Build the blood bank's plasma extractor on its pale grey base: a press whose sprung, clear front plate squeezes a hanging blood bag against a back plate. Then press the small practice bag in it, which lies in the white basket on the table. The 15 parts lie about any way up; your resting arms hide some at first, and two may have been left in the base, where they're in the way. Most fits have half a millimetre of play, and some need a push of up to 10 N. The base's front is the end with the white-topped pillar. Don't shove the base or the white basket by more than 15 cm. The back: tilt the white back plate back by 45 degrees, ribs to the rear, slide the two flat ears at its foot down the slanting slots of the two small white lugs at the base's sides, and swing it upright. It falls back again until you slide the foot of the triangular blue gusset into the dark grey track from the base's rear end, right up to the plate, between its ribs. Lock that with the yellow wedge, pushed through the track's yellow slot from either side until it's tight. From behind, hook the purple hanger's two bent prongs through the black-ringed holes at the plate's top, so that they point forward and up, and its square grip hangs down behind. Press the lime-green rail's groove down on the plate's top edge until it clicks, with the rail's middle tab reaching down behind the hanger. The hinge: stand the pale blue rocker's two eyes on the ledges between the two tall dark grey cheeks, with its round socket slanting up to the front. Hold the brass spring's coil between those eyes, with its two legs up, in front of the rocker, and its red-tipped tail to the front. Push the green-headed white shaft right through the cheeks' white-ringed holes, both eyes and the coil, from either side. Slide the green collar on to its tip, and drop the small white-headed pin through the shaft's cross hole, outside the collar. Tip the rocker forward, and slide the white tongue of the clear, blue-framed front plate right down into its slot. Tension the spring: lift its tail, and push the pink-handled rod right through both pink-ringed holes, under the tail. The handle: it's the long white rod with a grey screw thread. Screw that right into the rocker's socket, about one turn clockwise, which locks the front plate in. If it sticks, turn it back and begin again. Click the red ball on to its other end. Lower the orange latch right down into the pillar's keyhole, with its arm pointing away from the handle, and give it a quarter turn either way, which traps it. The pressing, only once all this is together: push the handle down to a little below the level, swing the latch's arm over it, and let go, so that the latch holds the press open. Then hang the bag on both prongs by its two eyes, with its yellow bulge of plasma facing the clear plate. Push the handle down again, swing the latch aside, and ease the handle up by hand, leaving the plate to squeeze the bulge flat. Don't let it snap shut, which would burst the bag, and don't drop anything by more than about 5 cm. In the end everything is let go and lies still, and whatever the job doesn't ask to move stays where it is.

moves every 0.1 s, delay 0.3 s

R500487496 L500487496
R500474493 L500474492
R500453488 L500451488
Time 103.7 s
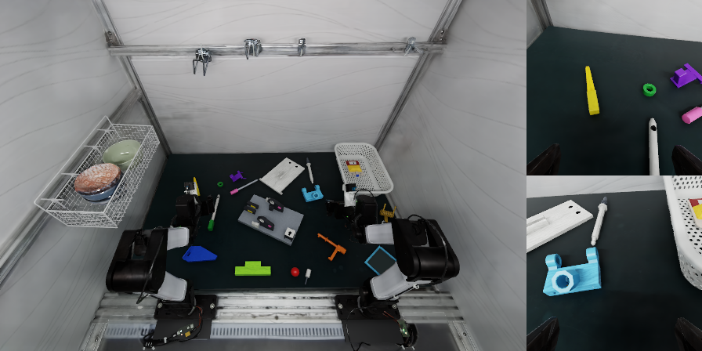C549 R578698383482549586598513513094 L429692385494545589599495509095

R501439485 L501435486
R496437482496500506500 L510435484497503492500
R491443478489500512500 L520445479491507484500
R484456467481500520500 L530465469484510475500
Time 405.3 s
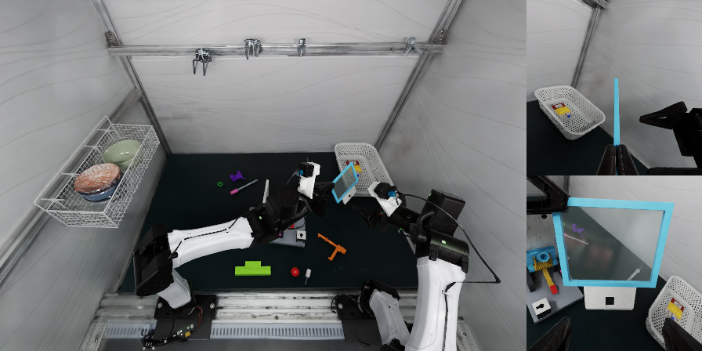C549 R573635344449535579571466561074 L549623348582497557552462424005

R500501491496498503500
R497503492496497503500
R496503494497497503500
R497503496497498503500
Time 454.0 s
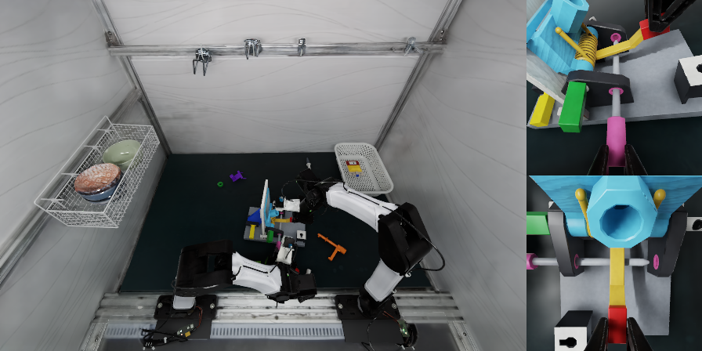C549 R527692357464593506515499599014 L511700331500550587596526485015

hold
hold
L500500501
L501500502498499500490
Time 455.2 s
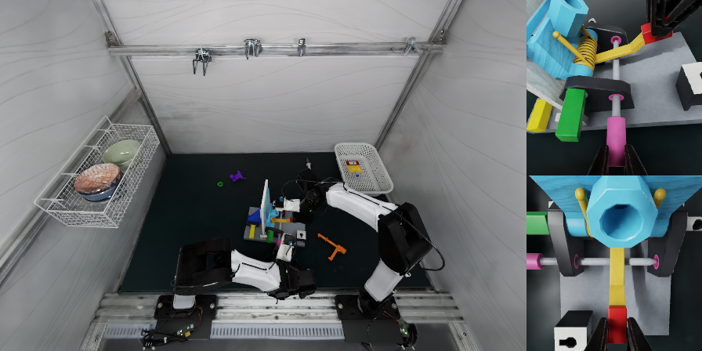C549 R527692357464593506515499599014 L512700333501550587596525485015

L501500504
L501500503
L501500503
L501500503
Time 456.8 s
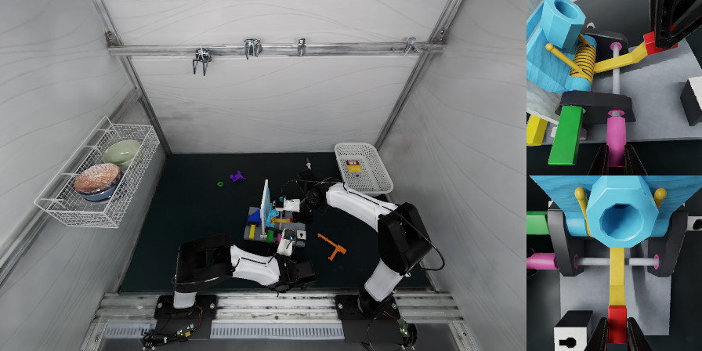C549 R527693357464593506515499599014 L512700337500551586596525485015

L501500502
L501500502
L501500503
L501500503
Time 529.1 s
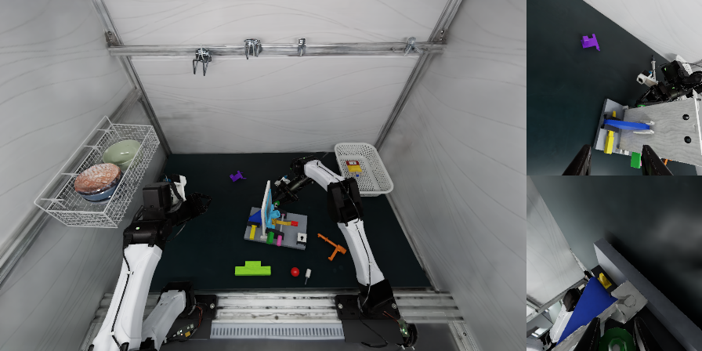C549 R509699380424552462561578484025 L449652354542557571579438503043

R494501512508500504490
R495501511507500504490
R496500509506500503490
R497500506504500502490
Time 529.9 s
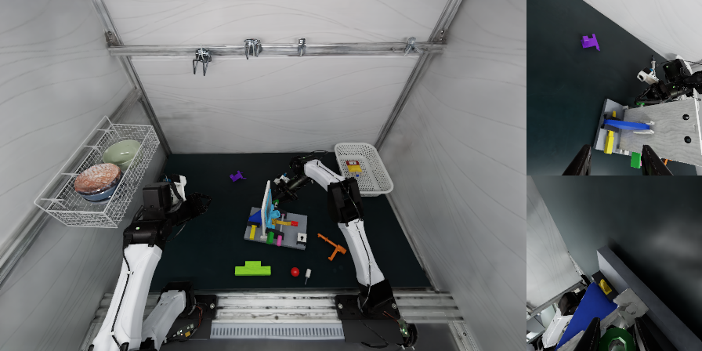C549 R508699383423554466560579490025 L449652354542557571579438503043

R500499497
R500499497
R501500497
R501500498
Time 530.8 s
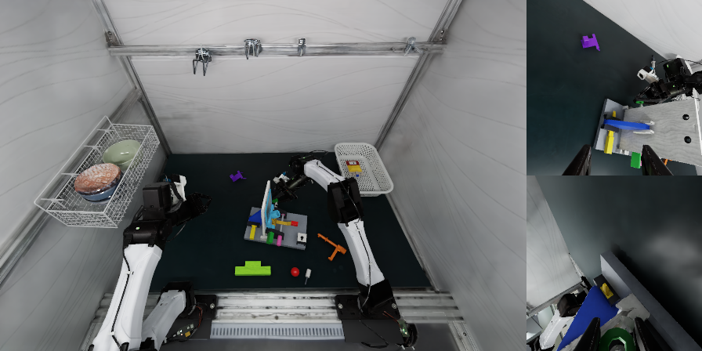C549 R507699383423554467559580492025 L449652354542557571579438503043

hold
R502500500
R503500500
R504500500
R506500500
R505500498
R503500496
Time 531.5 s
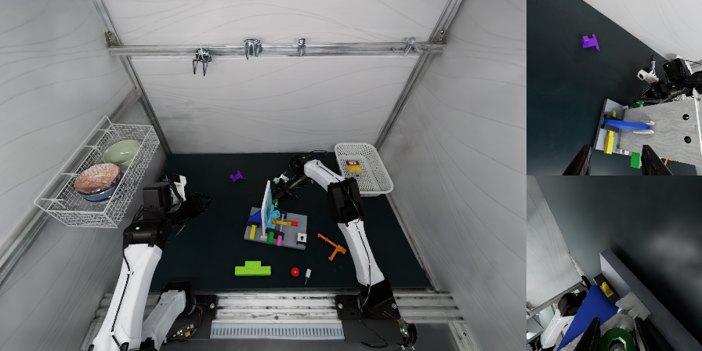C549 R507699383423554466559580491025 L449652354542557571579438503043

R502500497
R503501498
hold
R501501501
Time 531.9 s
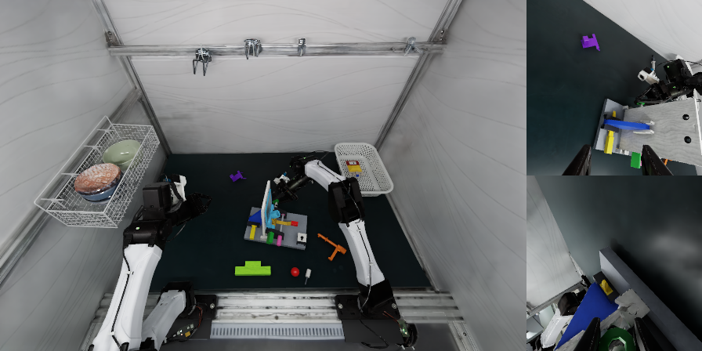C549 R508699382423554466559580491025 L449652354542557571579438503043

R501501502
R501501502
hold
hold
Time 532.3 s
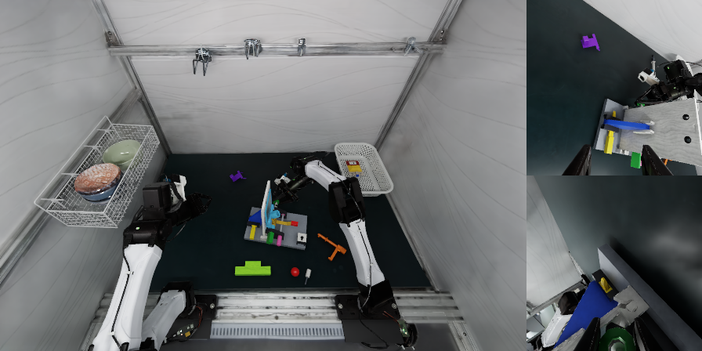C549 R508699381423554466560580490025 L449652354542557571579438503043

hold
R500501498501500500508
R499501495
R499500493
R498499494
R497500493
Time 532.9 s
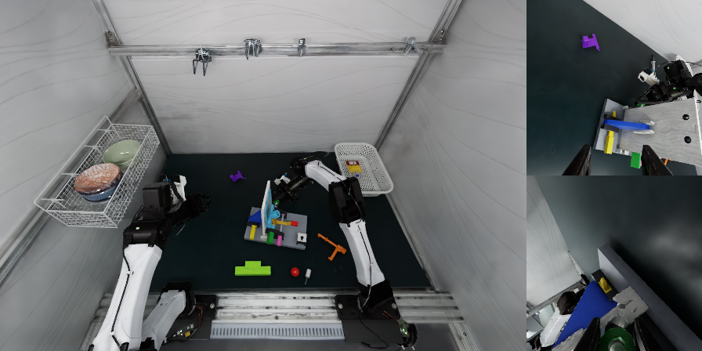C549 R508699381423554466559580491026 L449652354542557571579438503043

R497501490
R497501488
R497500489
R497500490
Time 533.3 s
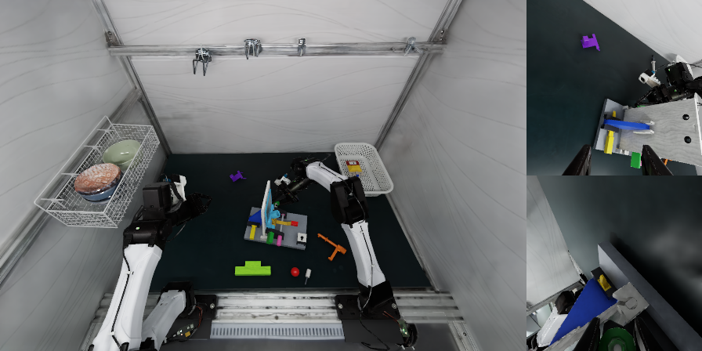C549 R508699379422554467559581493026 L449652354542557571579438503043

R497501488497500498500
R497501488496500498500
R497501488495499498500
R497501488495499497500
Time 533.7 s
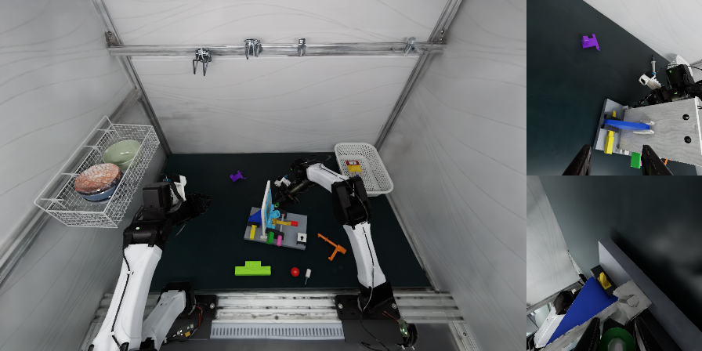C549 R508699378422554469558581494026 L449652354542557571579438503043

R498501488495499497500
R498501488495499497500
R498501488495499497500
R498501488495499497500
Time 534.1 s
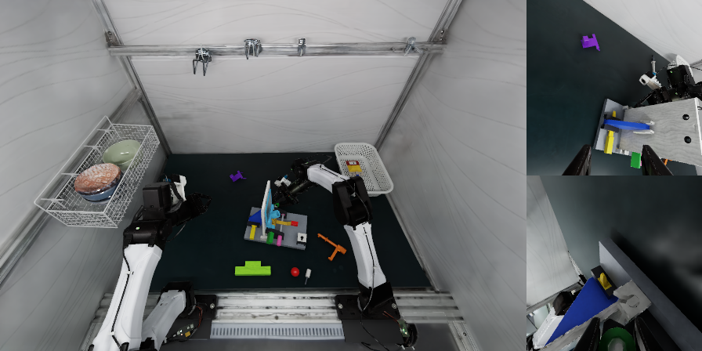C549 R508699378421554470558582495026 L449652354542557571579438503043

R500500500500500500500
hold
hold
hold
R499499498499500500500
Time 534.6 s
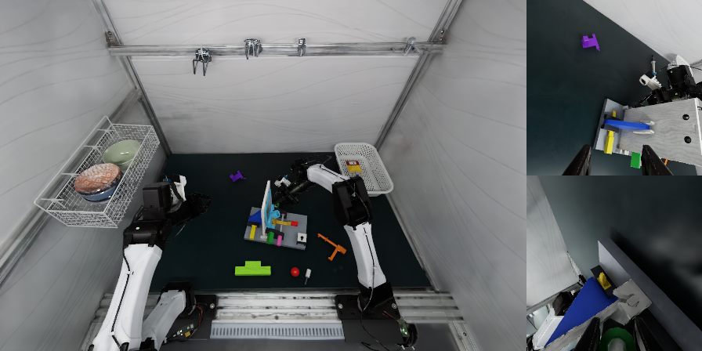C549 R508699378422554469558581494026 L449652354542557571579438503043

R497499496497499500500
R497499496
R496499497
R496500498
R495500498
R496501499
R497502499
R498502499
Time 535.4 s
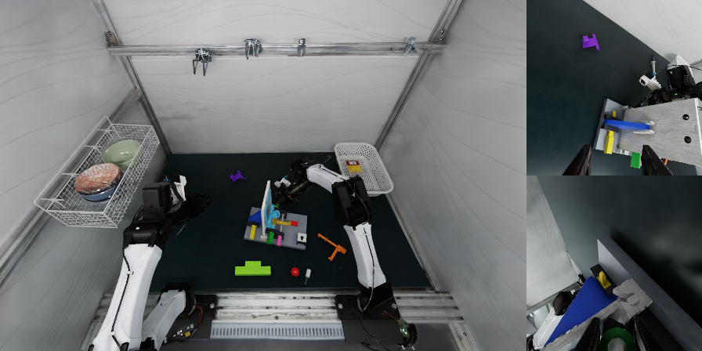C549 R508699377422554469559581494026 L449652354542557571579438503043

R499502499
R500501499
R500500498
R500499499
R500498499
R499498499
R498497499
R498499499
R498500499
R498500499
R498500500
hold
R498500500
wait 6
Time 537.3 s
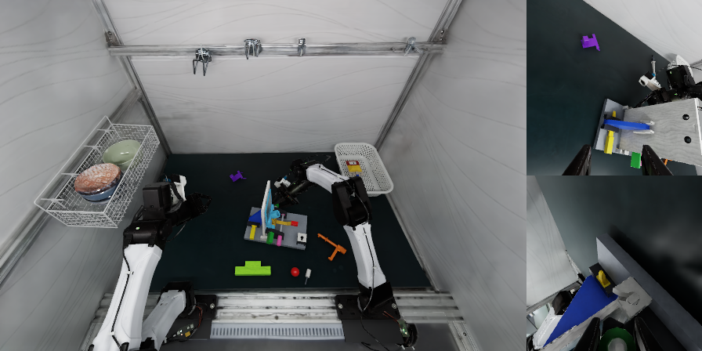C549 R508699377423555468560580493026 L449652354542557571579438503043

hold
R498500498
R498500496
R498500496
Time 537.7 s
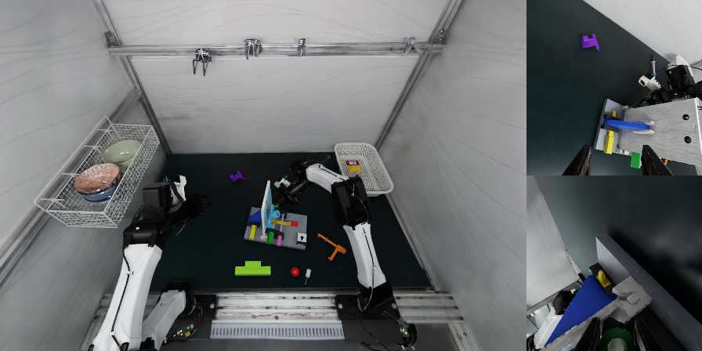C549 R508699376423555467560580493026 L449652354542557571579438503043

R498500496
R498500498
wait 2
R500500500500500500500
hold
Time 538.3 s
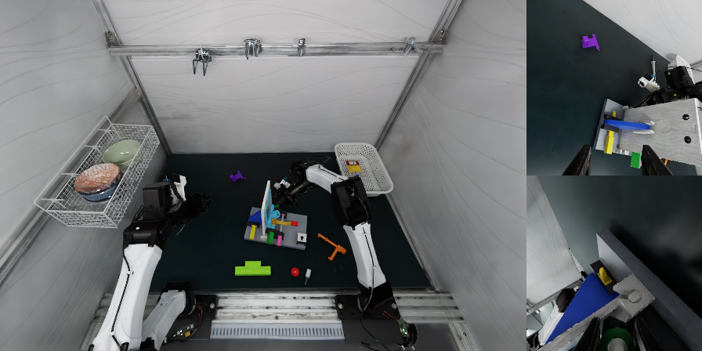C549 R507699375422552466558581490026 L449652354542557571579438503043

hold
hold
R500500500500500500514
R500500500500500500509
hold
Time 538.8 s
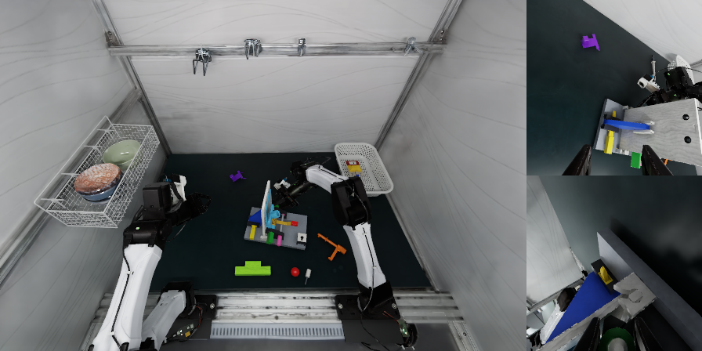C549 R507699375421552466558581490026 L449652354542557571579438503043

hold
R500500501
hold
hold
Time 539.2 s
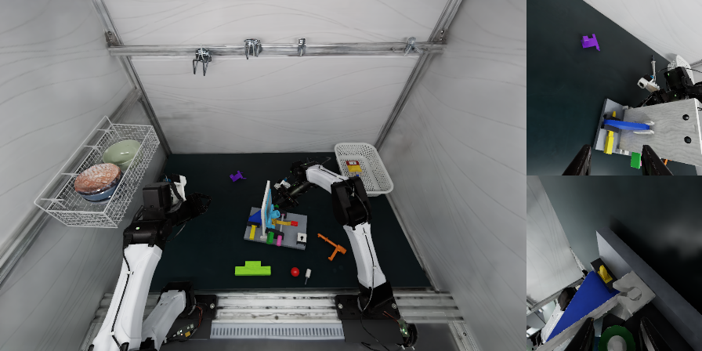C549 R507699375422551465558581489035 L449652354542557571579438503043

hold
R510492501
R520485500
R526482503
R530480506
R531479508
R531481510501501497500
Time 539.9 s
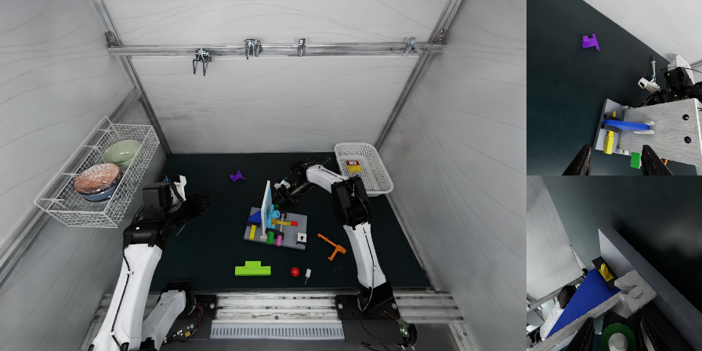C549 R508698374421550465556582491035 L449652354542557571579438503043

R525489508501501497500
R520496504500501496500
R515502502499501495500
R513503502499501495500
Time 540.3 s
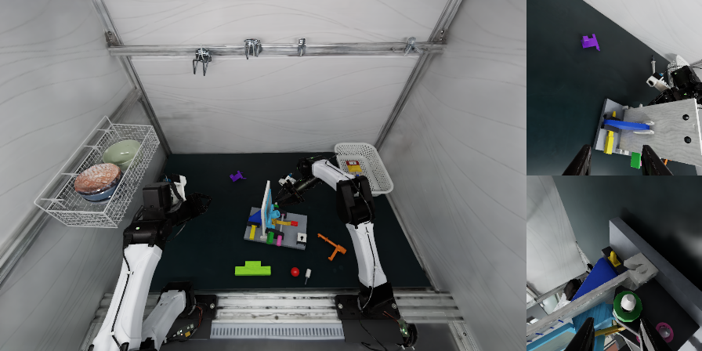C549 R513691376420549465554583491035 L449652354542557571579438503043

R513503503500501496500
R513503504501501496500
R512503505501501496500
R510504504501501496500
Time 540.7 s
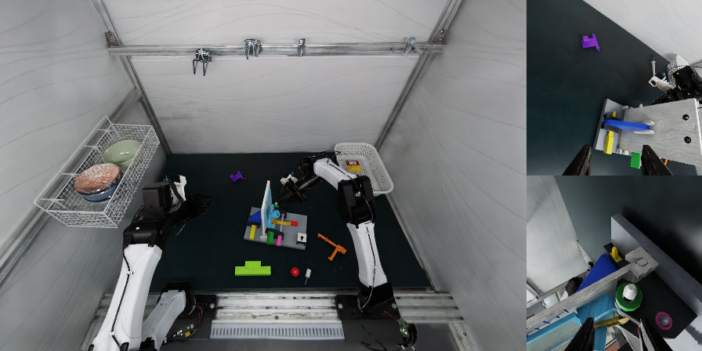C549 R515690376420548464555583490035 L449652354542557571579438503043

R506503502501500496500
R502503500
R500502499
hold
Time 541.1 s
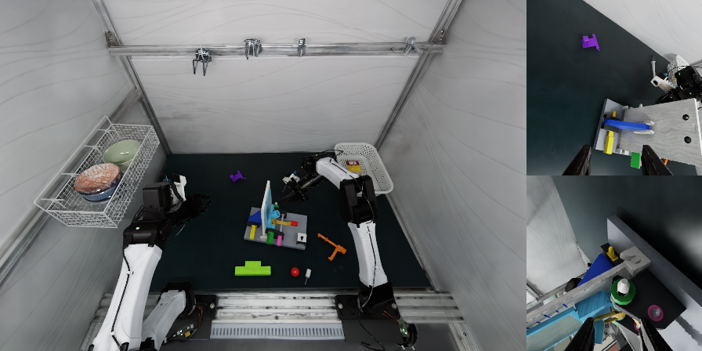C549 R517690377420549465555583490035 L449652354542557571579438503043

hold
hold
hold
L513501492495503501487
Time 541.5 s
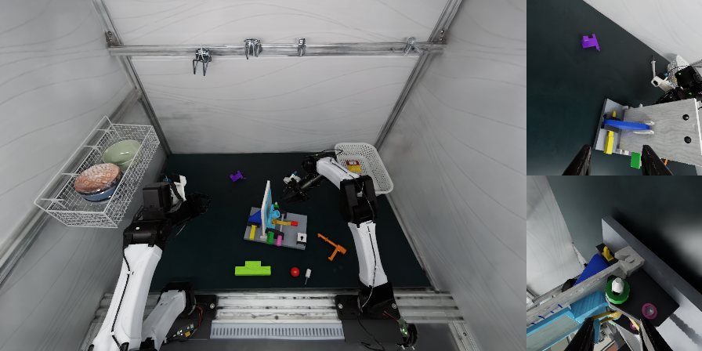C549 R518691377422552465558581491035 L449652354542557571579438503043

L525502485490505501487
L543506472482509504494
L551510464476510507500
L553517459475509513500
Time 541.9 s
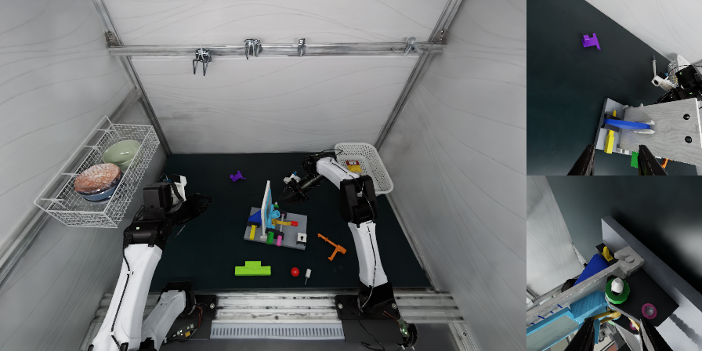C549 R518691377422552465558581491035 L451652353543558569579439503034

L548522458475507518500
L545527460480505523500
L542526464486504525500
L542526467493503525500
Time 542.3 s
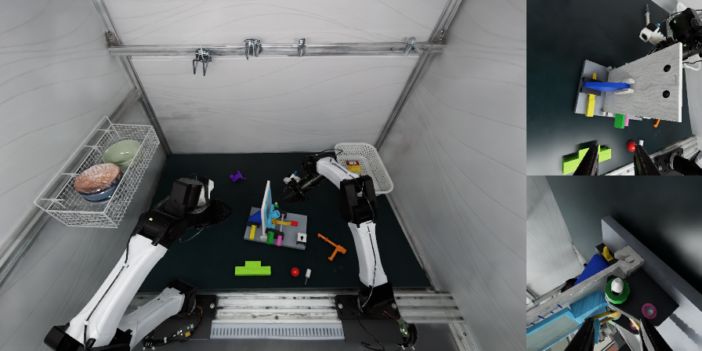C549 R518691377422552465558581490035 L472652341551572548583444496031

L542522470500503523500
L542523472505502521500
L542523474508502519500
L541525473511502516500
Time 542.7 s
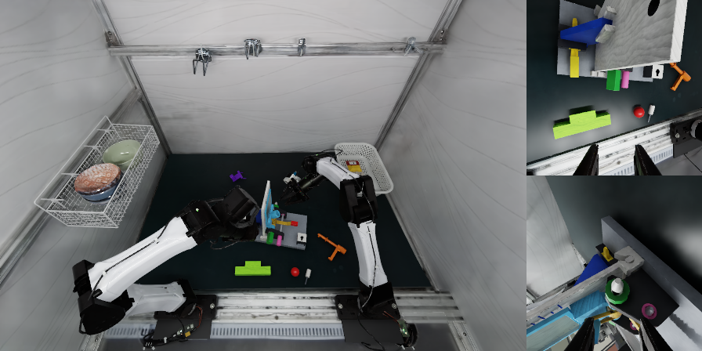C549 R518691377422552465558581490035 L489660328539588528592463489031

L541526473512503513500
L540530471513504511500
L542531471514504508500
L540535473514504506500
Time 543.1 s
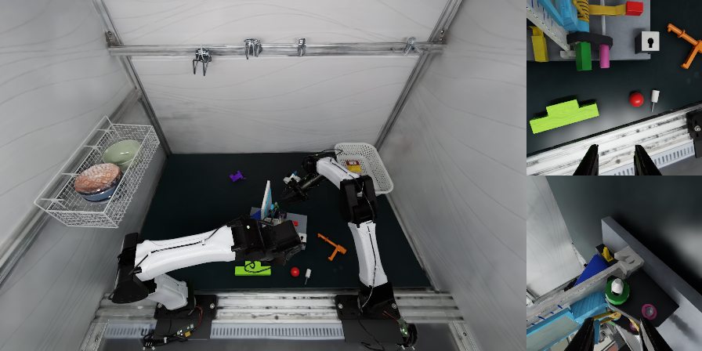C549 R518691377422552466558581490035 L508670314524593529595484475031

L539538474514504504500
L531537484512503502500
L526535492511502501500
L517526502509500500500
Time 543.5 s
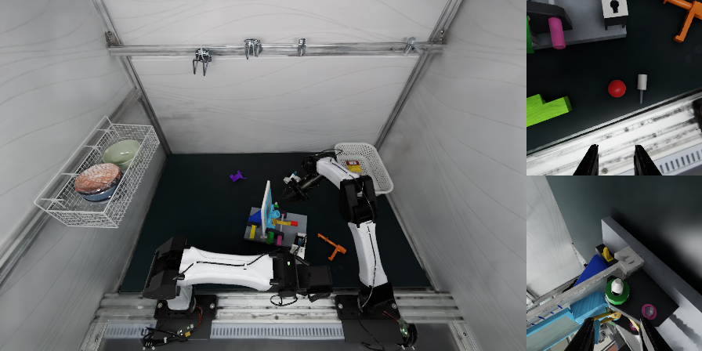C549 R518691377422552466558581490035 L522683301518591536593496464031

L510522508507499500500
L503515508505499501500
L497511507505499503500
L494508507504499504500
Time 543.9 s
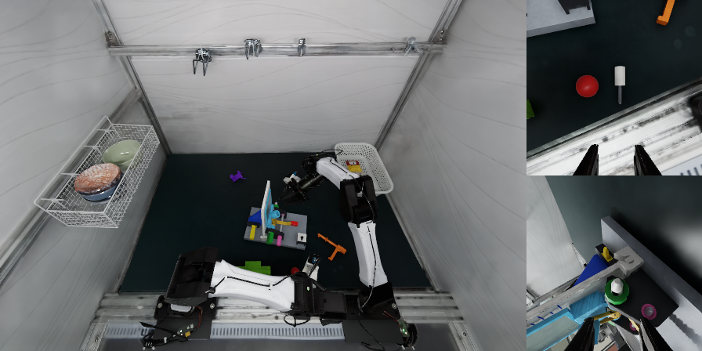C549 R518691377422552466558581490035 L531693296520589542591498459031

L491508507504499505500
L490509506504499505500
L490509506504499506500
L491508506504499505500
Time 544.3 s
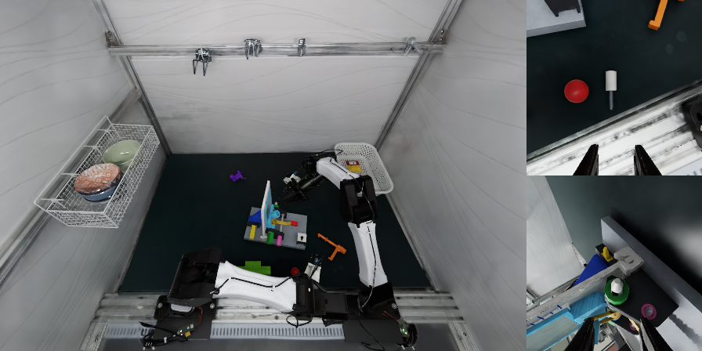C549 R518691377422552465558581490035 L533694296523588542591495459031

L493505504503499504500
L495502503
L497500501
hold
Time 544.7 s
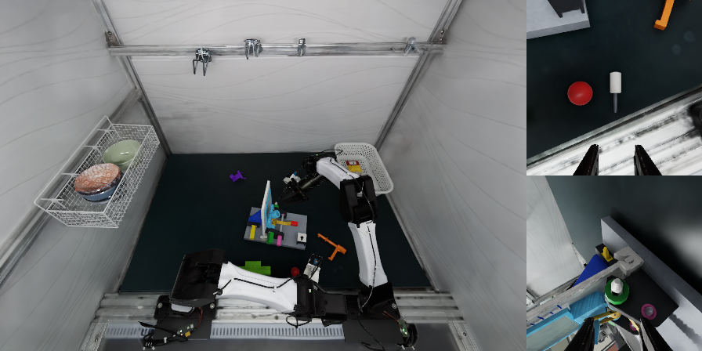C549 R518691377422552465558581490035 L533696297521587544592498460031

hold
hold
hold
hold
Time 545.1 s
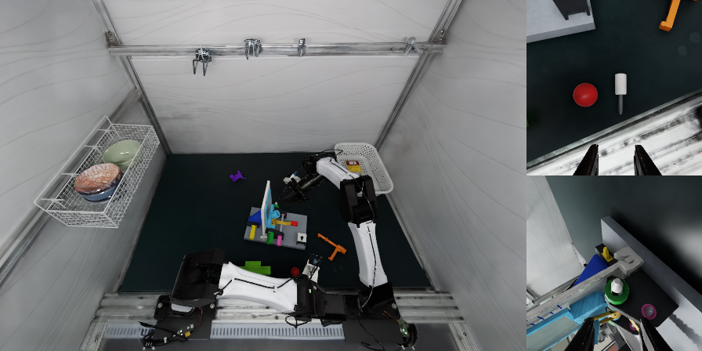C549 R518691377422552465558581490035 L531696298519587546592501460031

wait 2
L506511504
L511520508
L513524510
L512523511
L510517508499503498500
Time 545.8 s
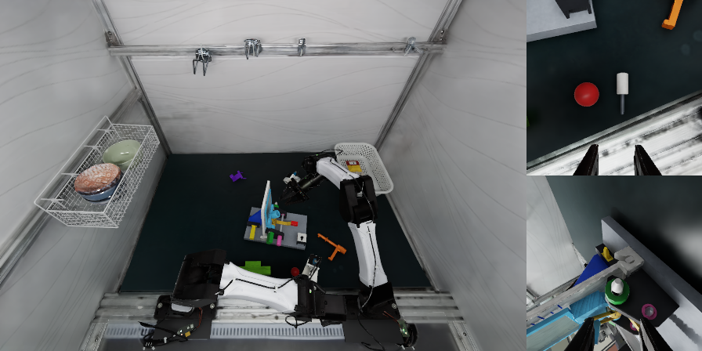C549 R518691377422552466558581490035 L531698298518587546592502461031

L509513507499503497500
L509511505499503498500
L508510503499503498500
L508509502499502498500
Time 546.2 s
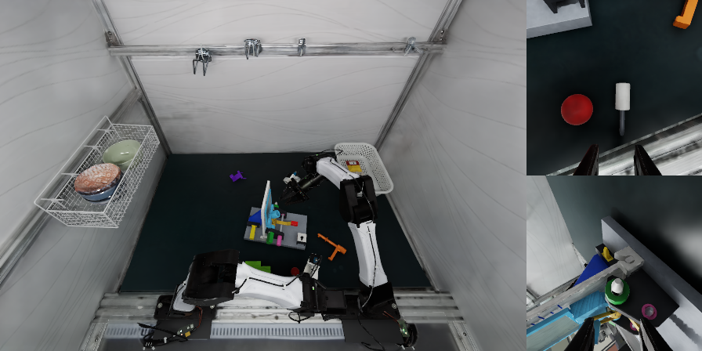C549 R518691377422552466558581490035 L533705302517587547592503462031

L506509502
L506509503
L505510503
L504508502
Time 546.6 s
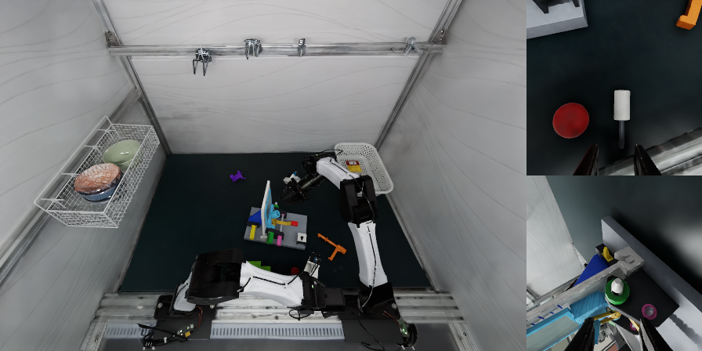C549 R518691377422552466558581490035 L534708303517586547592503461031

L504505501
L503503499
L503502499
L503502499
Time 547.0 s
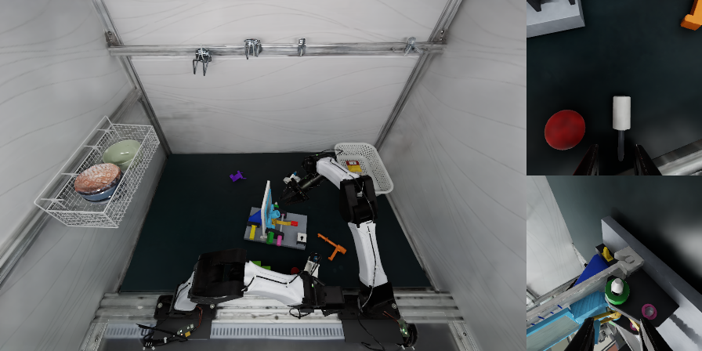C549 R518691377422552466558581490035 L535710304518586547592502461031

L502502499
L502502499
L501501499
hold
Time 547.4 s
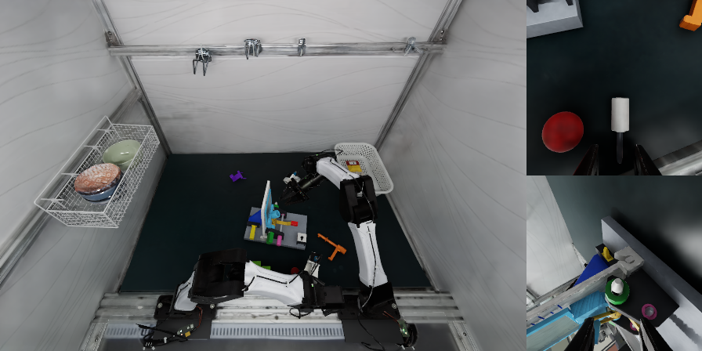C549 R518691377422552466558581490035 L535711305518586547592502461031

hold
hold
hold
hold
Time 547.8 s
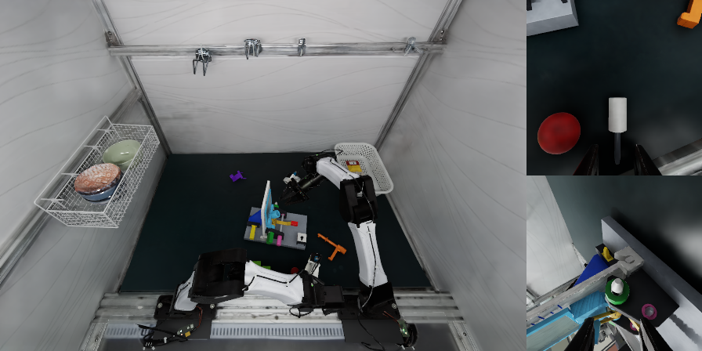C549 R518691377422552466558581490035 L536711304519587546592501460031

L500500500500500500469
L500500500500500500469
L500500500500500500489
hold
hold
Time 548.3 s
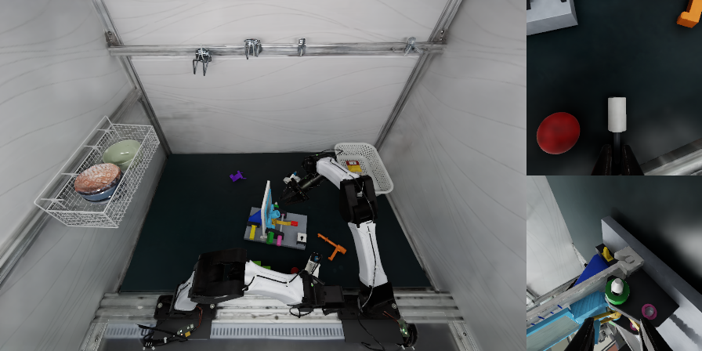C549 R518691377422552466558581490035 L536711304519587546592501460007

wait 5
L500500500500500500518
L500500500500500500518
L500500500500500500513
hold
hold
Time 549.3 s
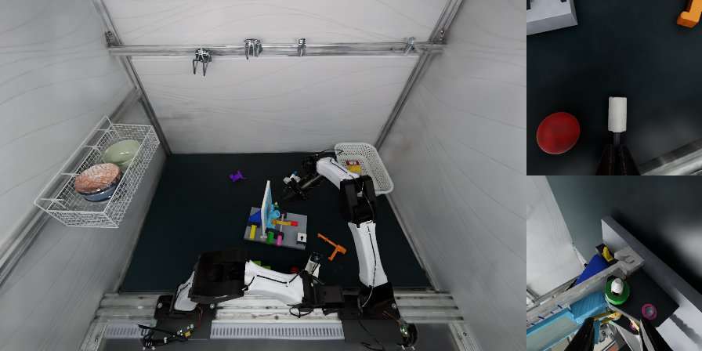C549 R518691377422552466558581490035 L536711304519587546592501460013

hold
L500502501
L501503503
L501503502
L501502502
L501502500
hold
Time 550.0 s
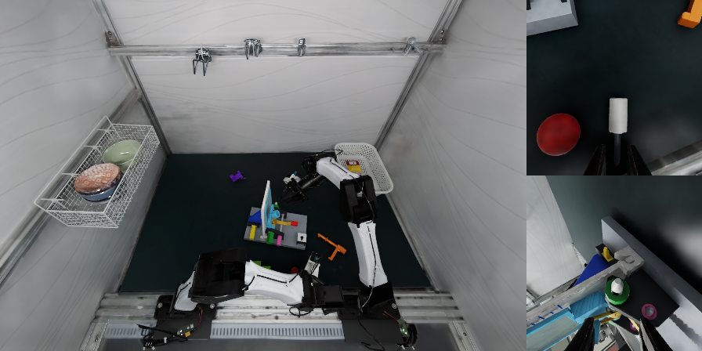C549 R518691377422552466558581490035 L536711305519587546592501460020

hold
hold
L500503499
L500504500
L500503500
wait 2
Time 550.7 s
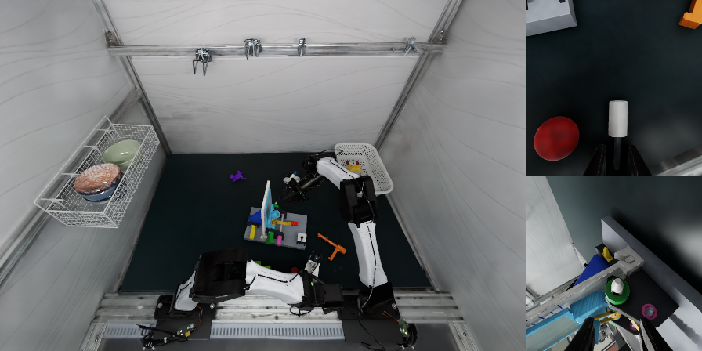C549 R518691377422552466558581490035 L536712305519587546592501460020

hold
hold
L500502500
L500503500
L500503500
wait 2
